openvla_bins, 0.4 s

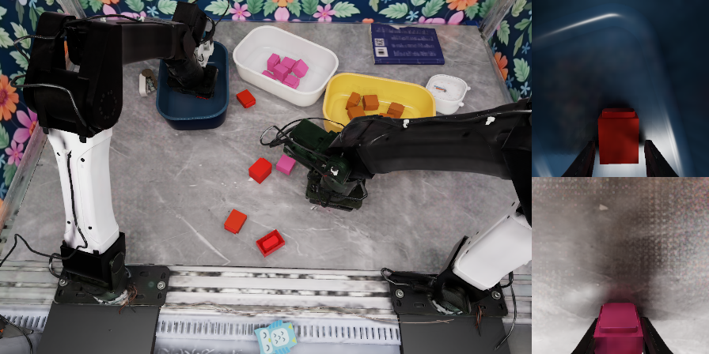R 133 46 740, 5 33 94, 97 21 -12, 36. L -157 -210 879, 8 16 98, 97 22 -12, 46. Camera 693, 0 -48 -88

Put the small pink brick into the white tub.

128 113 110 128 128 126 52 128 128 128 128 128 128 127
